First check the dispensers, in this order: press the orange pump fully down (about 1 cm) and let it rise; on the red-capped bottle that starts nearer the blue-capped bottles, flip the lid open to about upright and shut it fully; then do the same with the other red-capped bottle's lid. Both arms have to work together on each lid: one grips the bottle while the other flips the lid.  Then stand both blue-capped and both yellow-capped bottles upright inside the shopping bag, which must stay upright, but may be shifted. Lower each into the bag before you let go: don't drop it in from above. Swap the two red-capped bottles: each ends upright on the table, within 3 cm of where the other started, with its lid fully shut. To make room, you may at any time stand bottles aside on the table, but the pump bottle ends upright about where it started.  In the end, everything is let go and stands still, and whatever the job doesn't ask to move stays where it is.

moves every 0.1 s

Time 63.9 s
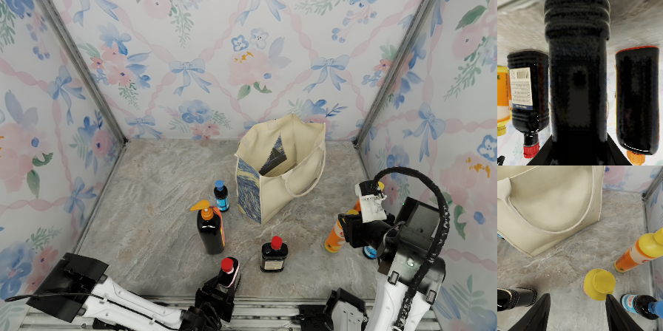C550 R565645327484565574598501519052 L485688300532541586407498536039

R464494495489487512500 L503458503506499493490
R465495495488489512500 L504454503506498493490
R466495495487490511500 L503453503506498492490
R469496495486491510500 L496457504506498493490
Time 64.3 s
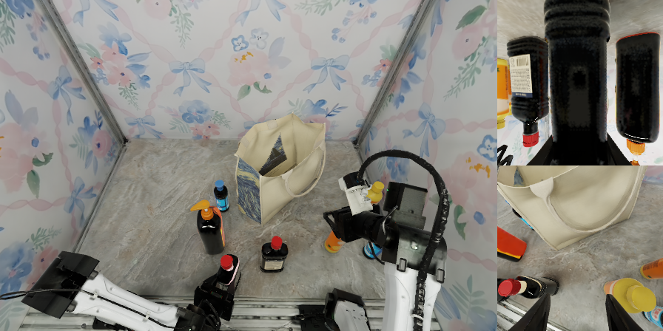C550 R555643328467570564593512535052 L485682300532540586406499535039

R470497495485492509500 L487460504506498494490
R468499495484493508510 L478462505506498495490
R466499494483493507510 L472465505505497496490
R462499494482493505513 L467470505504497497490
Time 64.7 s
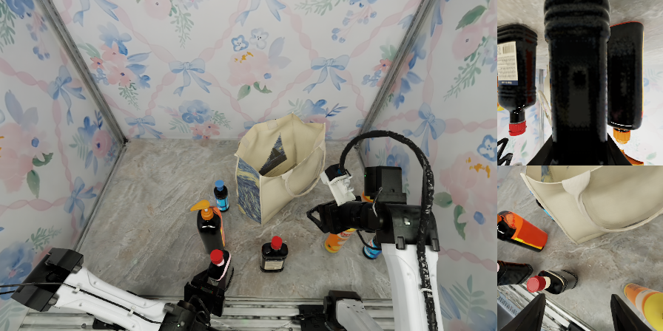C550 R544643329455575548587523544063 L479677301530541586405500533039

R460499495482493503508 L463476505503497498490
R452501495481494501511 L462484506501497499490
R448502495480495498508 L460490507500496501490
R441502495481498495511 L463494509500495502490
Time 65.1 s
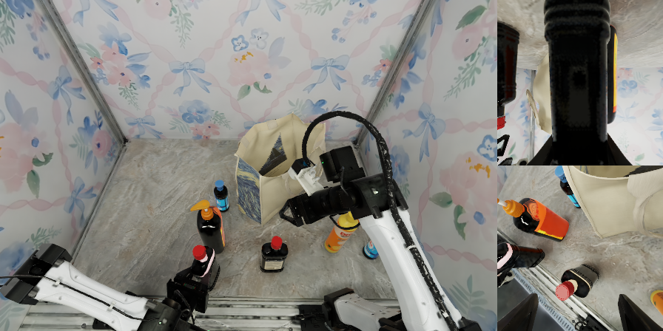C550 R526645331450583526580532552078 L468675302526544586404502529039

R438503495483502493508 L466496510501494502490
R433503492489506491511 L471496514503492502490
R430504492493510490508 L474495518504491502490
R426506493500516490506 L478493522507490501490
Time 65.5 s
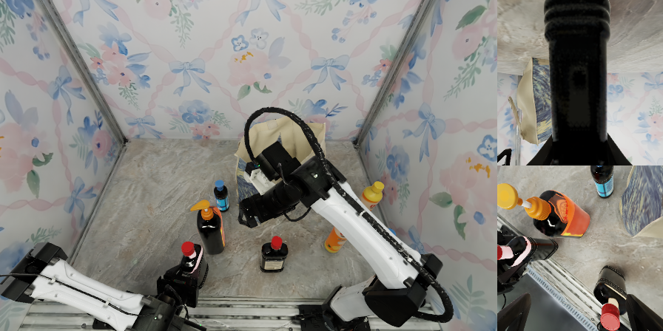C550 R500648327458590513580530553091 L460678306518547586402501520039

R423506496505521492500 L479492525509490501490
R424508494510525495500 L482491526511490501490
R425509495515526499500 L487489528513490500490
R435509489519517499500 L495489526514492498490
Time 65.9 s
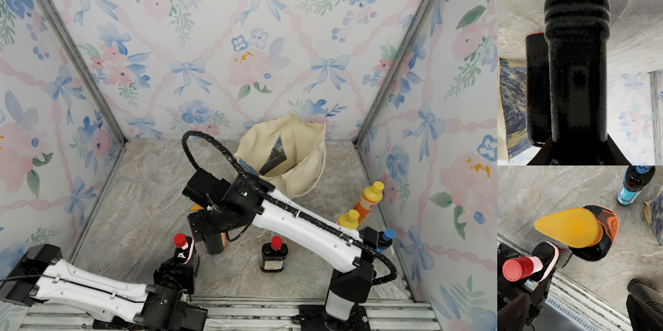C550 R473653321467591525587519545092 L453681313504547588400499505039

R442508484521506499500 L503490525516495496490
R456505484520499498500 L507495517516499498490
R466502485518495498500 L508499512514502499490
R474504490516494498500 L507504506511503500490
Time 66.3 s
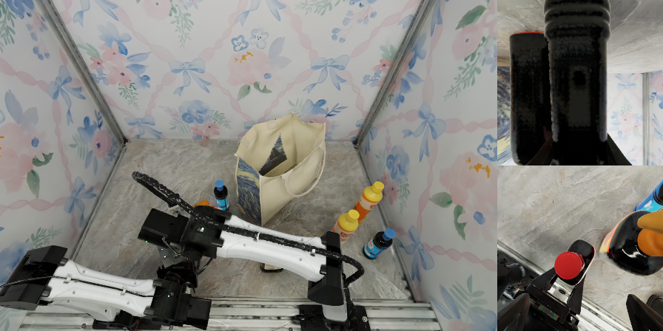C550 R458659314469587538585508551092 L452686316500544590400501500039

R476506492514492497500 L506507504508502500490
R480513501511494498500 L504505503506502501490
R484520508508496498500 L503506500502501501490
R491516510506499498500 L501505499
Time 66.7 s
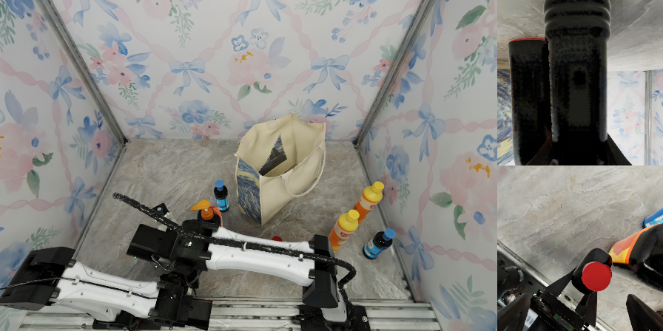C550 R452663312467584543582502558092 L453688317501540592400500501039

R494509506504500498500 L501505499
R497503505503500499500 L501505499
R500501504 L500505499
R501500503 L500505499
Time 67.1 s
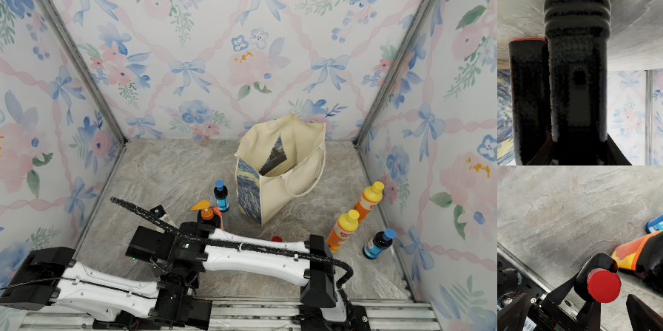C550 R450664313466583544581502559092 L453688317501540592400499502039

R502500503 L500505498
R502501502 L500504498
R502501501 L500504498
R502501501 L500504498
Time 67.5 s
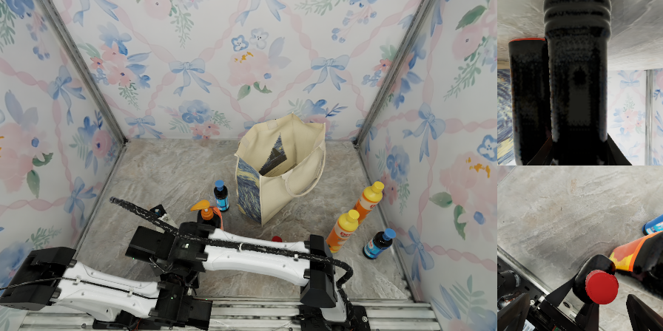C550 R450664314467582546581501558092 L453688317501539592400499502039

R502501500 L500504498
L500504498
L500504498
L500504498
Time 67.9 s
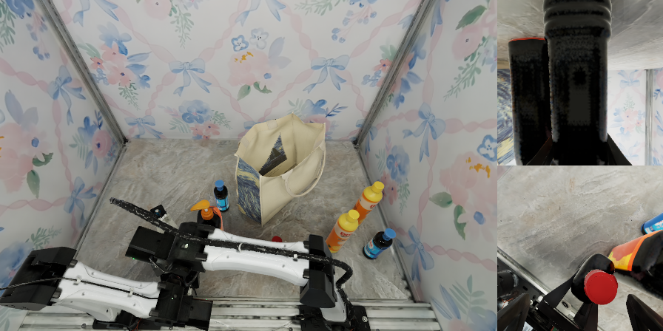C550 R450664314468583546581500558092 L453688317501539592400499502039

L500504498
L500504498
L500504498
L500504498
L499504498
R495513507500499501500 L499504498
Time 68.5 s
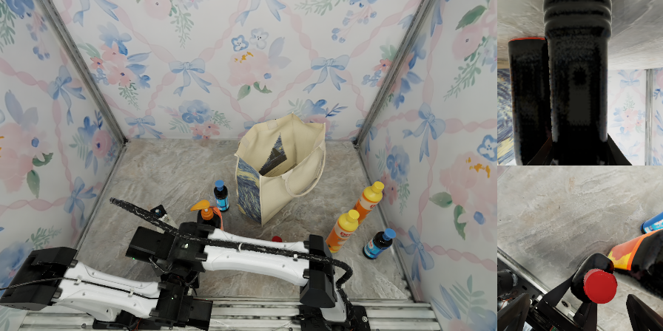C550 R451664314468583546581499558092 L453688317501539592400499502039

R491527514500498501500 L500504498
R490529514 L499504498
R490523510 L499504498
R489510502499497503460 L499504498
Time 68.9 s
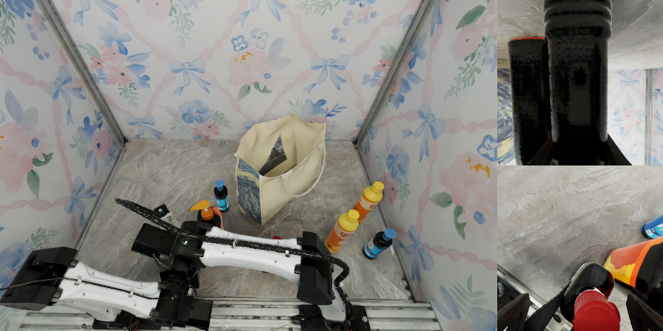C550 R450671319469583547582498558083 L453688317501539592400499502038

R491504498499497503460 L499504498
R494504497499497502477 L499504498
R494504495498497502500 L500504499
R495505495498497501500 L499504499
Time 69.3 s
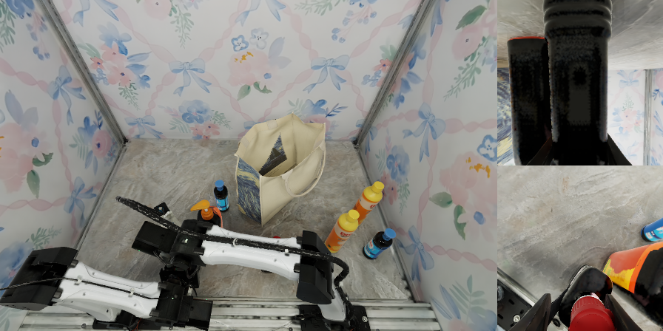C550 R450671320469582547582498558051 L453688317501539592400500501038

R494505494498497502500 L500504498
R494505494498497502500 L500504498
R495497494498498502500 L500504498
R495488493498498502500 L500504498497500501490
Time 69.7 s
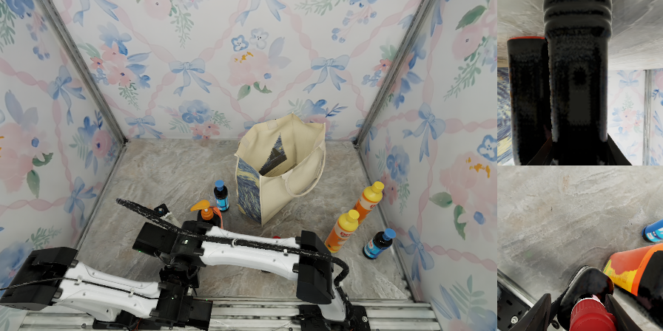C550 R449673320469582547581497558051 L453688317501538592400500501038

R496480492498499502500 L500504498497500502490
R495474491 L500504498497500502490
R496470491499499502500 L501504498497501502490
R496470490 L501504498497501502490
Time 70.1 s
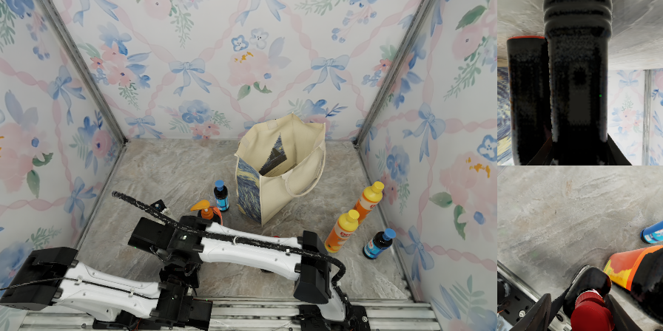C550 R449667320468583546581498559051 L453688317501538592400501501038

R498480491 L501504498497501502490
R498486491 L501504498497501502490
R498489492 L501504498497501502490
R498491492 L501504498497501502490
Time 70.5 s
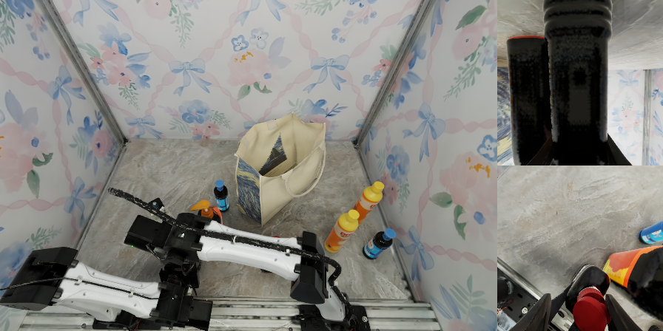C550 R448665319469583546581498559051 L453688317501538592400501501038

R498492493 L501504498497501502490
R498492493 L501504498497501502490
R499494494 L501504498497501502490
R500497496 L501504498497501502490
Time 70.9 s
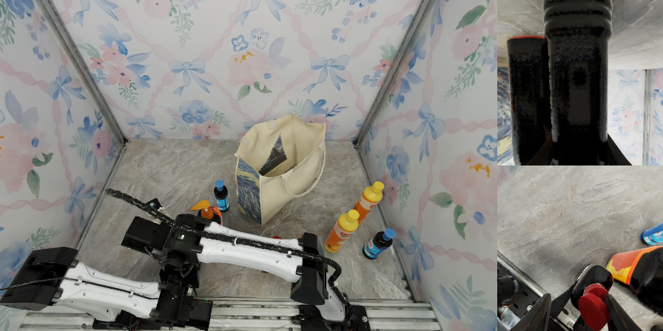C550 R447662317467582546580499560051 L453688317501538592400500501038

R502500499 L501504498497501502490
R502502501 L500504498
R502502502 L500503498
R502502502 L500503498
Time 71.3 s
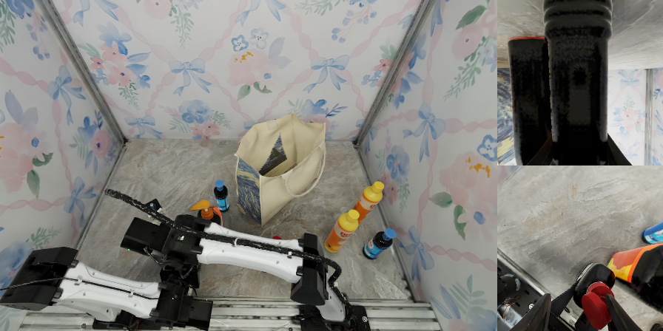C550 R447662317467583545580500560051 L453688317501538592400500502038

R502501502 L499503499
R501501502 L499503499
R501501502 L499503499
R501501502 L499503499
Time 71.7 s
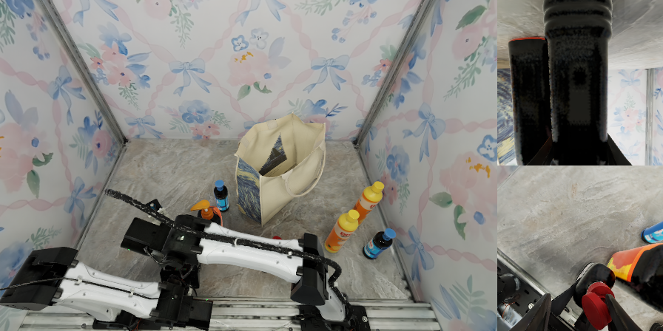C550 R448662317467583545580499560051 L454688317502538592400499502038

R501501502 L499503499
R501501502 L499503499
R501501502 L499503498
R501501502 L499503498
R500501502 L499503499
L498503499
R500501501500500500469 L499503499
R500501501500500500469 L499503499
R500500500500500500484 L499503499
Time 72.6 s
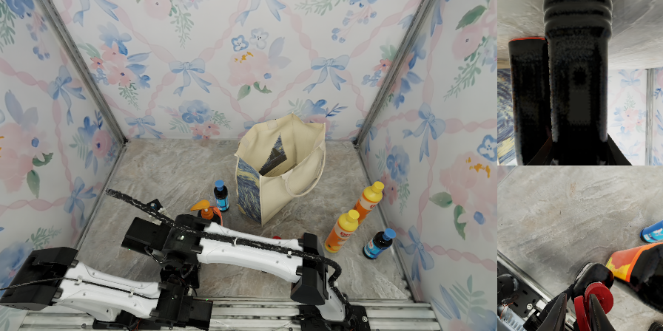C550 R448663317468583545580499559021 L454688317502538592400499502038

L499503499
L499503499
L499503499
R500498501500500501540 L499503499
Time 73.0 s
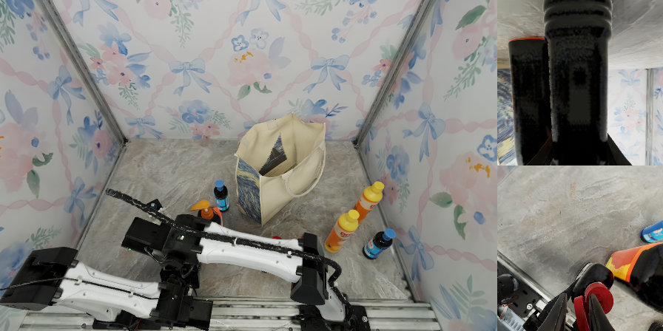C550 R448663317468583545580499559030 L454688317502538592400499502038

R502498502500499501540 L499503499
R507497506500500500540 L499503498
R513496509500500500533 L499503499
R518491513501500501524 L499503499
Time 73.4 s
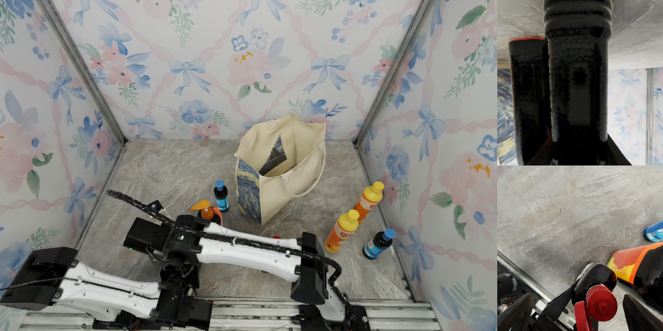C550 R449665318468584544580499560088 L454688317502538592400499502038

R522486516501500501508 L498503499
R520480514502499503500 L499503499
R516479511502499503500 L499503499
R512484506502498502500 L499503499
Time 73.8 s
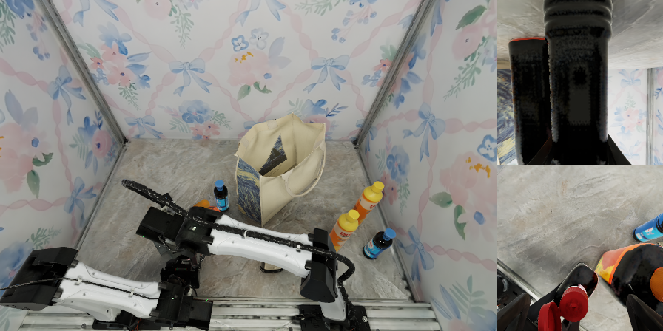C550 R453664322468584544581500559092 L454688317502538592400499502038

R507488503 L499503499
R506490501 L498503499
R506490501 L498503499
R506490502 L498503499
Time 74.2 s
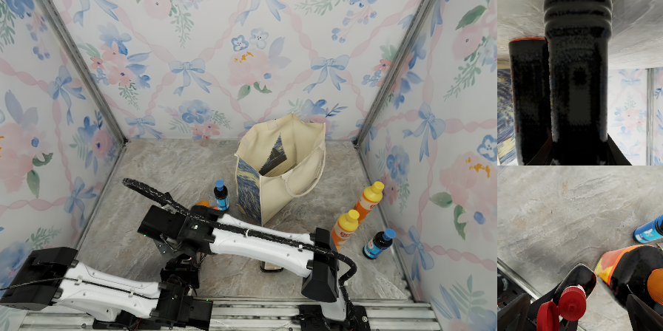C550 R454663322468584544580499560092 L454688317502538592400499502038

R506490502 L499503499
R506490502 L498503499
R504492501 L498503499
R503496500 L498503499
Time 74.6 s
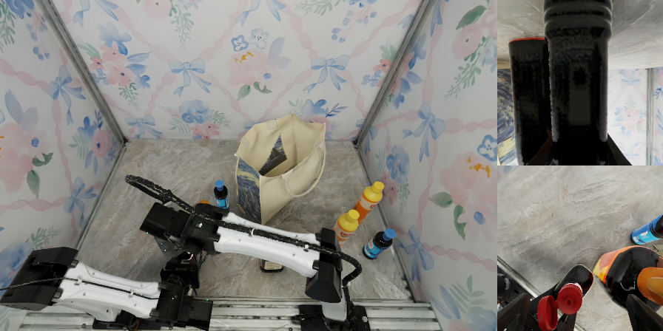C550 R455660322466583545580500560092 L454688317502538592400499502038

L498503499
R501502500 L498503499
R501502500 L498503499
R501502500 L498503499
R501502500 L498503499
R501502500 L498503499
R501502500 L498503499
L498503499
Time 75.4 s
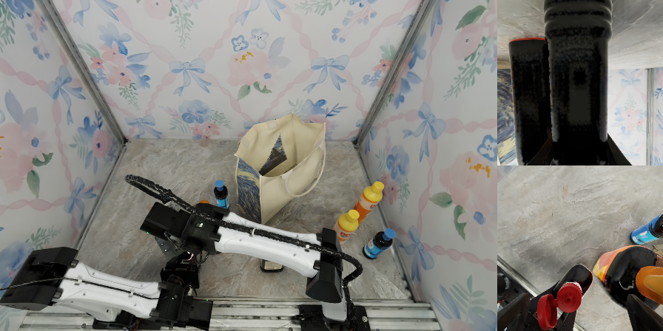C550 R455660322466583545580500560092 L454688317502538592400499502038

L499503499
L498503499
L498503499
L498503499
L498503499
R500501500500501500460 L498503499
R500501500500500500460 L498503499
R500501501500500500460 L498503499
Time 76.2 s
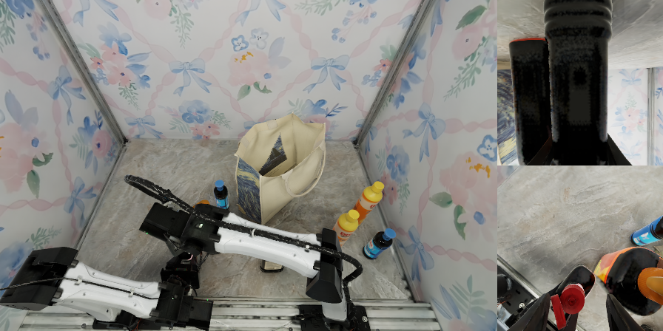C550 R454660322465582545580501561049 L454688317502538592400498503038

R503503501500501498474 L498502499
R503503501499501498483 L498503499
R503503501 L498503499
R503503501 L498503499
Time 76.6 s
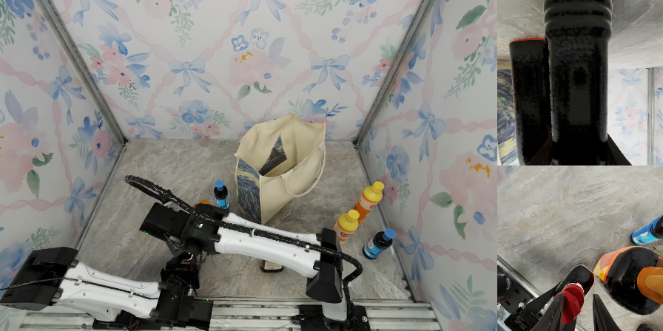C550 R455660322466582545580500561027 L454688317502538592400498503038

R502502501 L498503499
R501502501 L498503499
R502502503 L498503499
R502502506 L498503499
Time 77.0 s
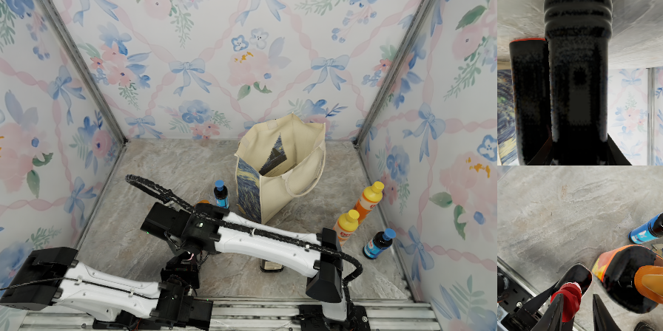C550 R455661323467583545580499560027 L454688317502538592400498503038

R501506506 L498503499
R499509504 L498503499
R496512500 L498503499
R492511496501498503500 L498503499
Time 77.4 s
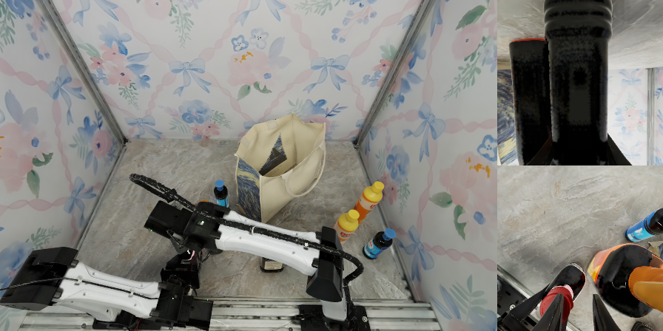C550 R457663325469584545581498559027 L454689317502538592400498503038

R492512495501498503500 L498502499
R492514495 L498502499
R493514496 L498502499
R494514495 L498502499
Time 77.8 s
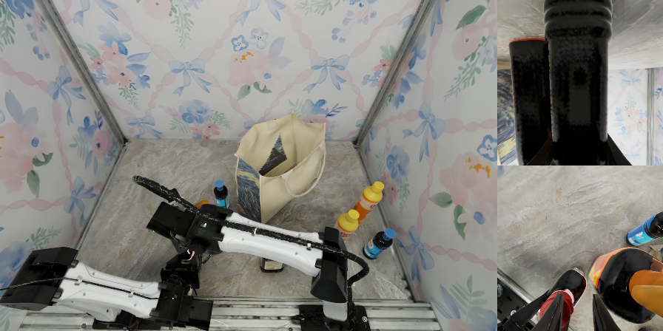C550 R456663325466581547582500558027 L454689317502538592400498503038

R496514494498498498500 L498502499
R496514494498497498500 L498502499
R496514494498497498500 L498502498
R496514493498497498500 L498502498
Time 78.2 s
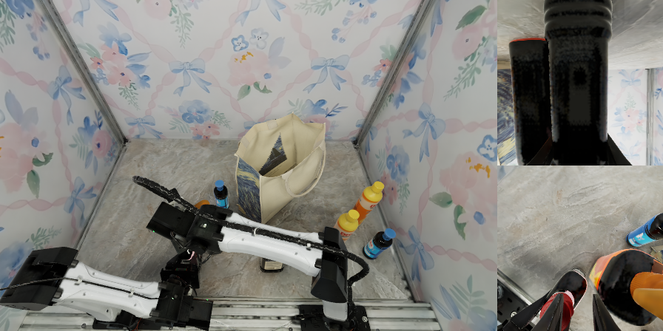C550 R456663326466581548582500558027 L454689317502538592400499502038

R497514493497498498500 L498502499
R498514493497497497500 L498502499
R498514493497497497500 L498502499
R498505493497497497500 L498502499498499500527
R498496493497497497500 L498502499498499500527
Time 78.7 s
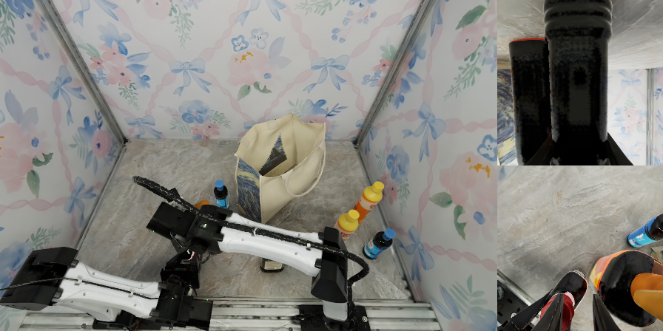C550 R456663326466581548582500558027 L454690317502541591400499502052

R498488493497497497500 L498502499498499500524
R497481493497497498500 L499496501
R500473489498498501500 L499490497505500500500
R503467485499498503500 L499487492505500500500
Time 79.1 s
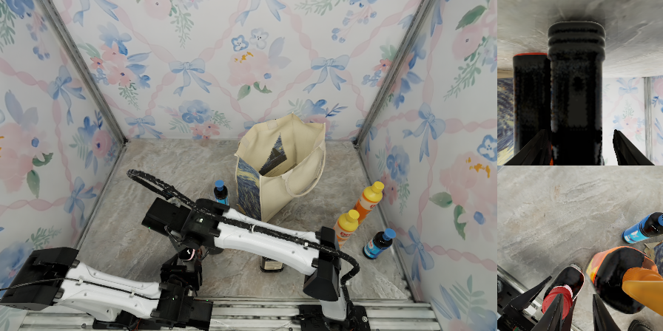C550 R457659325470584546581497558027 L453692315501544590400499501064

R515468482492503506500 L499484487505500500500
R526467480486508509500 L500480484504499499500
R539470484477517513500 L498479482504498498500
R547469486472524517500 L496479481503497498500
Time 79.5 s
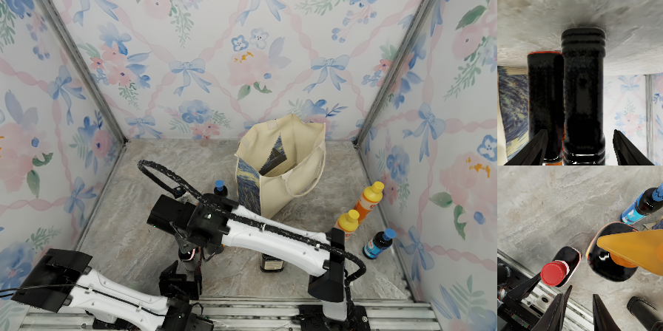C550 R465655320473589537586506550027 L455689309503543590400500503064

R551473490468530519500 L497478482501494494500
R551483488466532518500 L500477483499490490500
R545491485465533516500 L503479488497488486500
R541494484465533515500 L505482492496487484500
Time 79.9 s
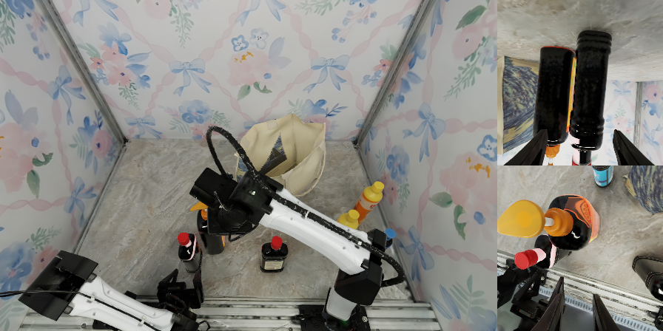C550 R484652321471594519596527512027 L456685303501547588401511495064

R538493484466534515514 L506485496495486483500
R538492485468535515514 L508487497494486482500
R537491486470536515517 L511488498493485480500
R535491487471537515510 L513488500491484478500
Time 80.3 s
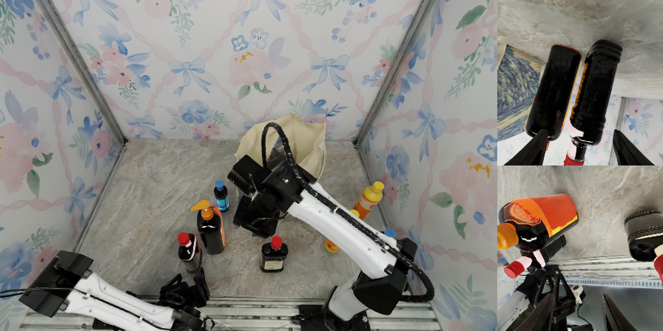C550 R499653320467594502588531465047 L459683301498555583406528479064

R533493489472537515516 L518487500489482474510
R531494490473537514511 L522487500486481470510
R528495490474538514516 L528485501483479466511
R526495491475538514511 L531484502481478463506
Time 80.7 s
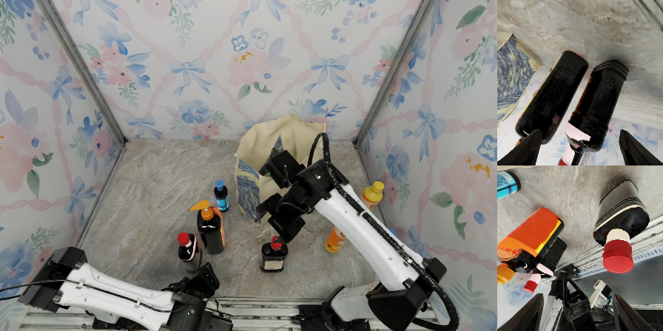C550 R513655319458591494562523425068 L465681301497568573423546455077

R525497491476538514506 L536482503480477461509
R525498492477538514500 L539481503479478461507
R523502491477538515500 L543478504477478460510
R522504491478538515500 L546475504475479459507
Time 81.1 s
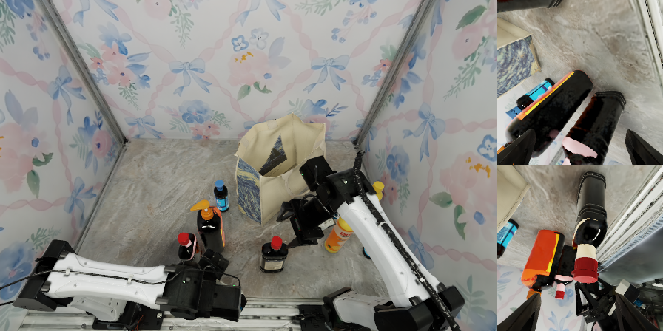C550 R525659319448585493521506402071 L475678303507582557455553428089

R519511490478536516500 L549471505474481458505
R517516491479534518500 L552467504473483458500
R511523493486522519500 L556463505472486458500
R505527498496512519500 L560458506471488457500
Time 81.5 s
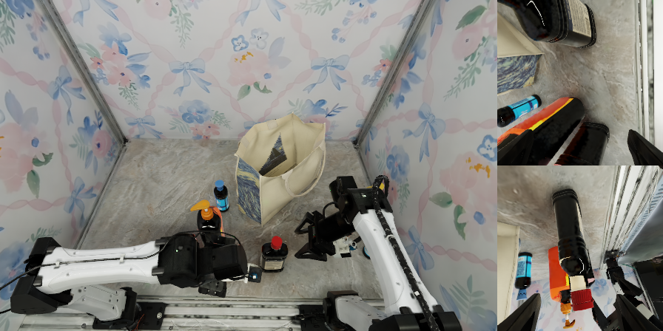C550 R534669315436577495485481403071 L486673306527589536488540409092

R498525502508499517500 L563455507470490456500
R496522507517492515500 L567454508469493456500
R494517509523488514500 L568463507473497461500
R493515510525486513500 L569472506477500466500
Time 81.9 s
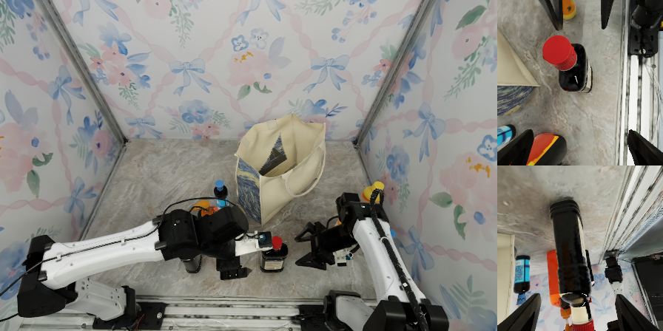C550 R535679315429570499490489401071 L502667309554583515509512401092

R492507507519489510500 L561486503485501475500
R493505499508493508500 L552493503492501481500
R493502495500496507500 L537488504498500486500
R494496499502498506500 L524484504501500488500
